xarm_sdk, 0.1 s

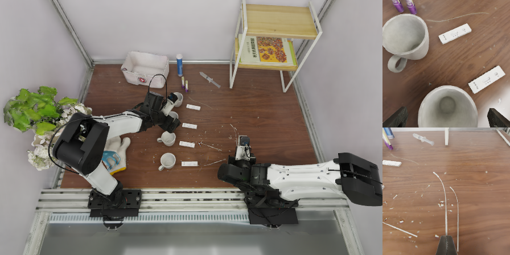R 182 -184 82, 88 -5 -47, -4 -100 2, 1. L 347 99 63, 48 -42 -77, -67 -75 -1, 93. Camera -150 15 874, 48 -1 -88, -1 -100 1
right.set_servo_cartesian([181.6, -184.3, 81.7, 177.9, -62.2, -0.6])
right.set_gripper_position(7)
left.set_servo_cartesian([347.4, 99.0, 62.7, -179.4, -39.3, -42.1])
left.set_gripper_position(841)

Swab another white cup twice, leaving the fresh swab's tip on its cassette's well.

right.set_servo_cartesian([182.1, -184.8, 82.5, 178.4, -62.6, -1.3])
right.set_gripper_position(0)
left.set_servo_cartesian([347.4, 99.0, 62.8, -179.5, -39.3, -42.0])
left.set_gripper_position(849)
